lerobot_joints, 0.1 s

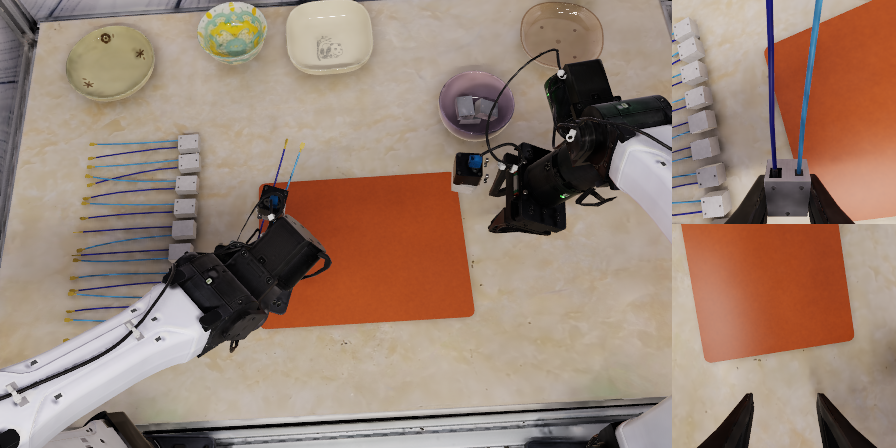R joints 11 100 76 -61 -24 -73, 322 -174 111, 3 41 -91, 100 -9 0, 49. L joints -45 81 47 -39 -25 -27, 254 150 85, 52 9 -85, -20 -95 -22, 24. Camera 6 12 853, 37 4 -93, 1 -100 -4
{"right_j1.pos": 11.0, "right_j2.pos": 100.2, "right_j3.pos": 76.0, "right_j4.pos": -60.9, "right_j5.pos": -23.6, "right_j6.pos": -73.1, "right_grip.pos": 52, "left_j1.pos": -45.0, "left_j2.pos": 80.7, "left_j3.pos": 47.0, "left_j4.pos": -38.7, "left_j5.pos": -25.5, "left_j6.pos": -27.0, "left_grip.pos": 26}

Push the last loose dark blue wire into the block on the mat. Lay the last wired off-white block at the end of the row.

{"right_j1.pos": 11.0, "right_j2.pos": 100.2, "right_j3.pos": 76.0, "right_j4.pos": -60.9, "right_j5.pos": -23.6, "right_j6.pos": -73.1, "right_grip.pos": 53, "left_j1.pos": -43.0, "left_j2.pos": 76.4, "left_j3.pos": 45.9, "left_j4.pos": -42.1, "left_j5.pos": -21.0, "left_j6.pos": -41.4, "left_grip.pos": 0}
